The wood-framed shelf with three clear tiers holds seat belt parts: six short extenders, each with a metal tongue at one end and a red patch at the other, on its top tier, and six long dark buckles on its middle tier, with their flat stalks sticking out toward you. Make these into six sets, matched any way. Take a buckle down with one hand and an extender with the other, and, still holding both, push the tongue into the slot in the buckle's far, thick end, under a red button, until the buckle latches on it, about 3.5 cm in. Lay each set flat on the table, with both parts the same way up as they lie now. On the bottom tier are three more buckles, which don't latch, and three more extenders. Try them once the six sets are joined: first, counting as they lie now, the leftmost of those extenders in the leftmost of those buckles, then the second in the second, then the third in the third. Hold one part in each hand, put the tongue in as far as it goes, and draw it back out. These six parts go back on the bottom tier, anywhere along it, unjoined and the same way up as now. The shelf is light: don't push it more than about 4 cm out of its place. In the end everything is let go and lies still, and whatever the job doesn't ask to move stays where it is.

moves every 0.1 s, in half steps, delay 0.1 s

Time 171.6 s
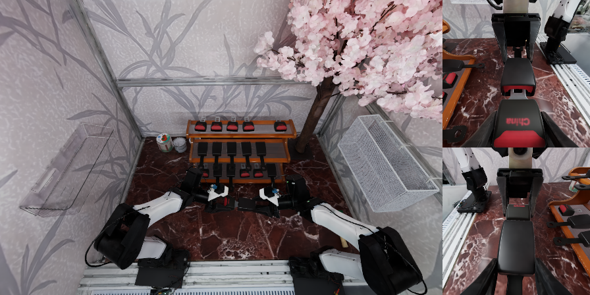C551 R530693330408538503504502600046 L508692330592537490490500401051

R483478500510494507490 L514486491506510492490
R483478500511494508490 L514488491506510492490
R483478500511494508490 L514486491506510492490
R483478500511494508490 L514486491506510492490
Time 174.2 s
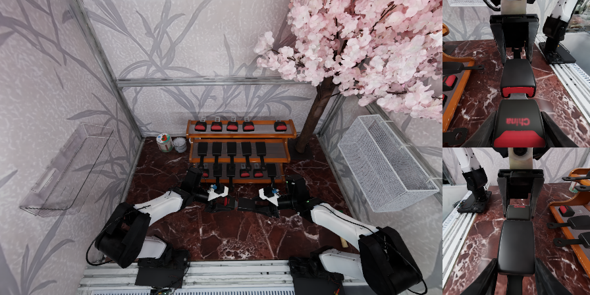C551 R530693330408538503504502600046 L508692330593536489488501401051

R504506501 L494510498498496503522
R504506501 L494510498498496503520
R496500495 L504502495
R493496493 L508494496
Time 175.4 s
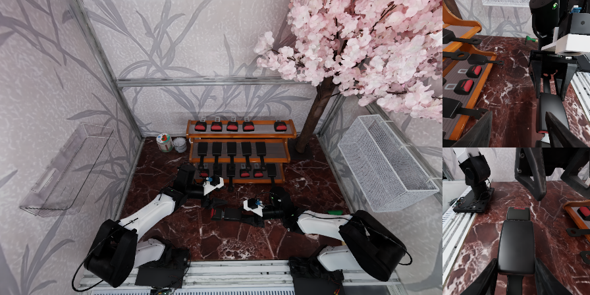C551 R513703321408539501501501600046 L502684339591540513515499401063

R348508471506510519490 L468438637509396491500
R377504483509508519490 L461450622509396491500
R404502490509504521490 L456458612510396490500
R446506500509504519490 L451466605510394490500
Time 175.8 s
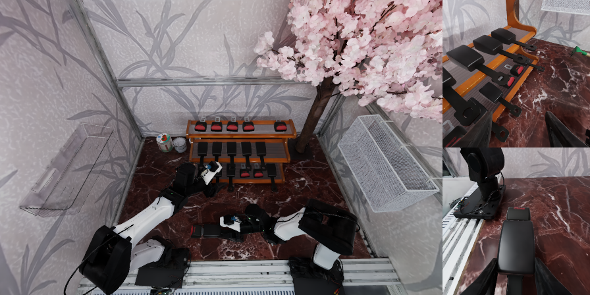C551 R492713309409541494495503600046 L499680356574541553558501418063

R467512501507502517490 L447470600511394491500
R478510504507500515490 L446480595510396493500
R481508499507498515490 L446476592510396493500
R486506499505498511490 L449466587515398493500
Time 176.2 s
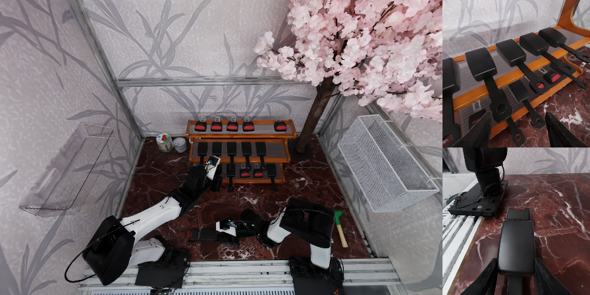C551 R490720307409540493494504600046 L494682367543542580587504452063

R488504499503500510490 L456464582515402493500
R487496501503500510490 L476470567512428494500
R487494501504500508490 L495478551507454493500
R489492502504500508490 L496484529506474495500
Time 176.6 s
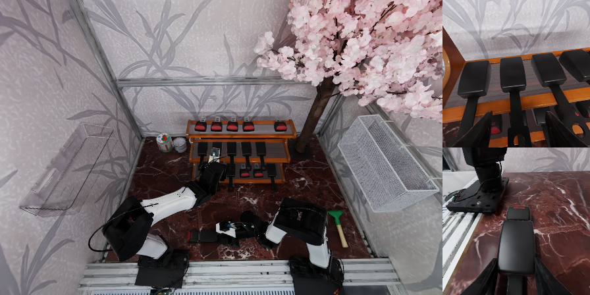C551 R489722307409540493494503600046 L492680378509539592599505488063

R489490502504500508490 L498488516505484496500
R489490502503500507490 L496490509504490498500
R489492502503500507490 L499490509504492498500
R489492505503500507490 L501490508504494498500
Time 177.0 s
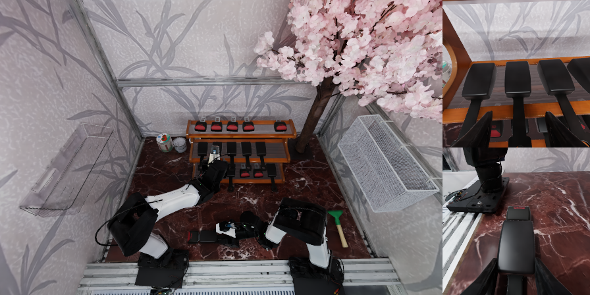C551 R489722307408540493493503600046 L491679380503538592600504495063

R491490506503502507490 L501490508503494500500
R491490506503502507490 L504492508
R495490504 L504494505
R495494504
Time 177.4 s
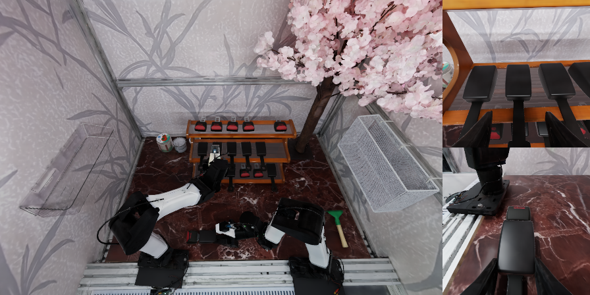C551 R488721307407537493493502600046 L491678381501537593600504497063

R498498503
R500500503
hold
R502504501
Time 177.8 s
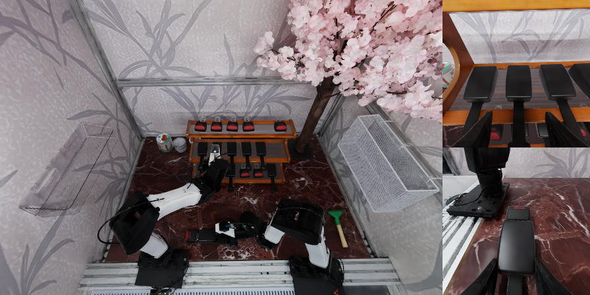C551 R488720307407536493493502600046 L491678381501537593600504498063

hold
hold
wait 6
R503508500
R503516500
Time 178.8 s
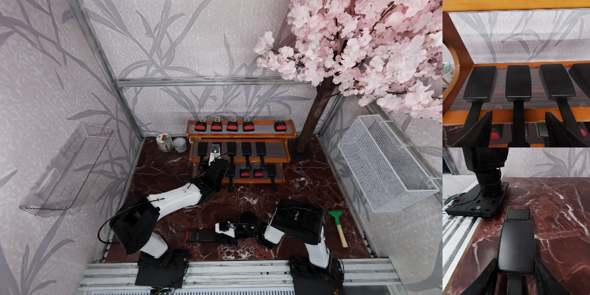C551 R488721307407536494494501600046 L491678381501537593600504498063

R503516500498500499514
R500508500500500500512
R499498502500500500511
R503508500
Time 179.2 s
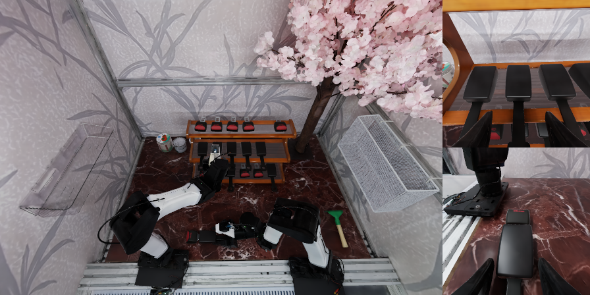C551 R487721307406534494494500600057 L491678381501537593600504498063

R507516497496500492500
R507518497496500492500
R516512495493500485500
R526506494488502479500
R547474514489514477512
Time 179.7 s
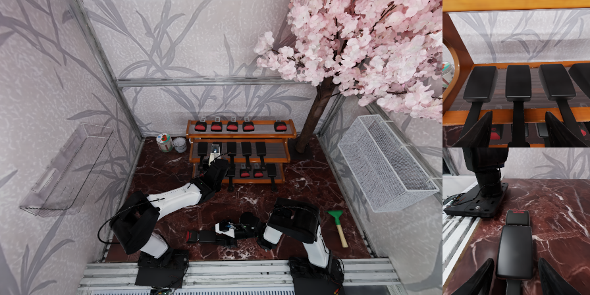C551 R488721307407536494494501600057 L491678381501537593600504498063

R563448536491528479512
R590438570491552479506
R609446599492570477500
R624458609489580475500
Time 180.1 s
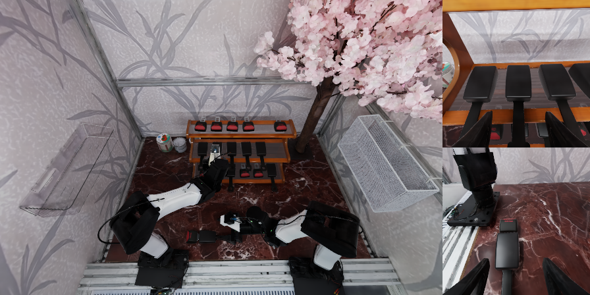C551 R495706313407537507508502600068 L491678381501537593600504498063

R630462611487584473500
R631460609486584475500
R632456608488584476500
R627444611490584480500
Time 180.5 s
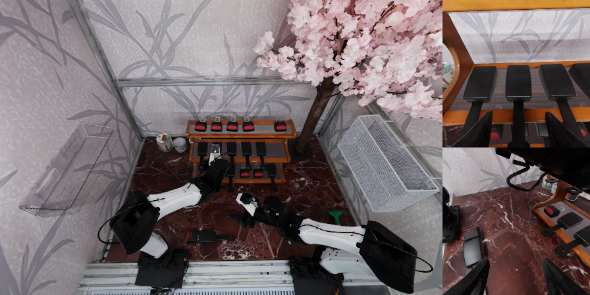C551 R513692331418540542546502589068 L491678381501537593600504498063

R628436610490586483500
R629434608491586486500
R631432605489586487500
R630428604491584489500
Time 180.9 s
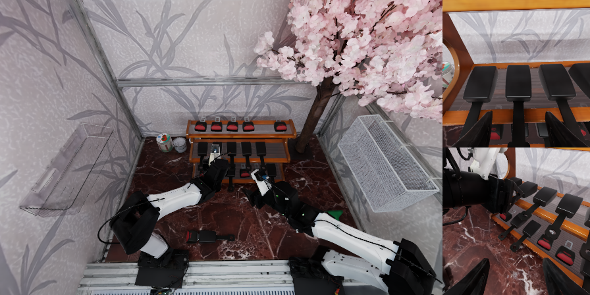C551 R529677349443542571578501562068 L491678381501537593600504498063

R629424601491582489500
R620432604490574490500
R615440603489570492500
R607446607489560492500
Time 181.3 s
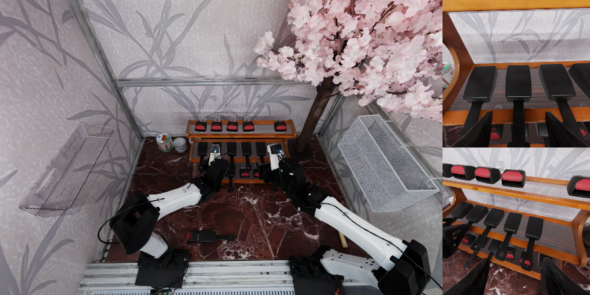C551 R546660367474542587596501528068 L491678381501537593600504498063

R598446610490552493500
R584454603494540495500
R572462592495532496500
R550474564495522496500
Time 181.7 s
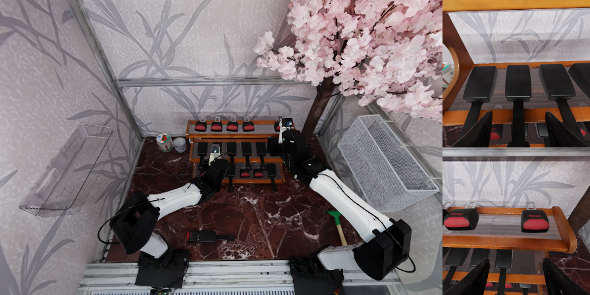C551 R559649386497543590600501503068 L491678381501537593600504498063

R534478545498514499500
R523490519498510499500
R518498506497506498500
R514504501497506498500
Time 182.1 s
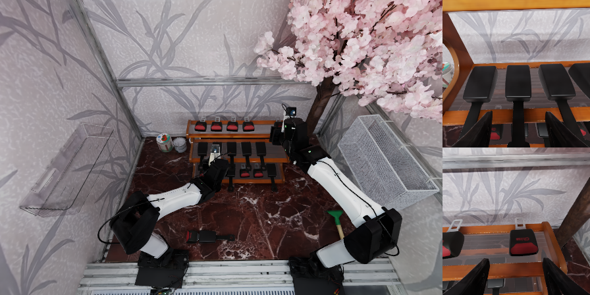C551 R563645393502543590600502497068 L491678381501537593600504498063

R514504501497506498500
R514504501497506498500
R514504501497506498500
R513502502497504498500
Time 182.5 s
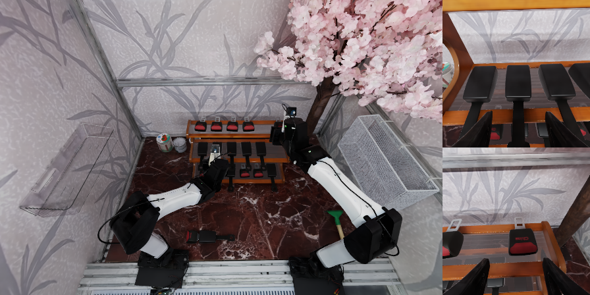C551 R563645393503543590600502496068 L491678381501537593600504498063

R509502501
R504502501
hold
hold
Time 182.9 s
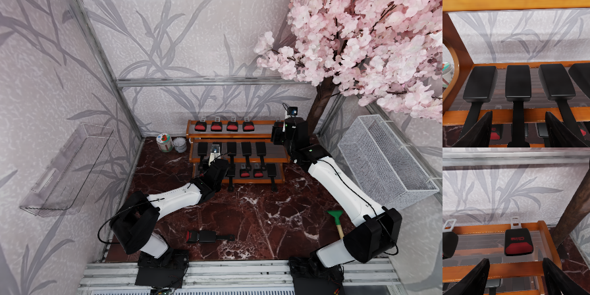C551 R565645393505544590600501495068 L492678381501537593600504498063

hold
R499500514504500501500 L508498520504506495500
R502500528512500501500 L515496541506512492500
R503510544512500501500 L512504558507510493500
R504518552512500501500 L502508568507504493500
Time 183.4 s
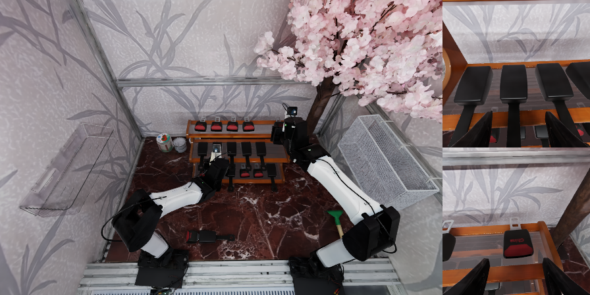C551 R565646395505543590600501494068 L493680384504538593600503495063

R502530551506498499500 L496512554505500496500
R500534547 L493512540503498500500
R498528533500494500500 L494500523
R496518522500494500500 L495492514
